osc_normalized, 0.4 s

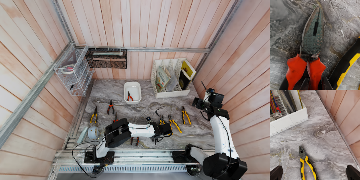R 303 -417 225, 68 -27 -68, -37 -93 0, 89. L 173 -98 19, 39 -16 -91, 35 -89 30, 15. Camera -121 73 892, 63 -1 -78, -1 -100 1

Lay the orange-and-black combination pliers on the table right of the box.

[0.000, 0.000, 0.000, 0.000, 0.000, 0.000, -1.00, 0.000, 0.000, 0.000, 0.000, 0.000, 0.000, 1.00]
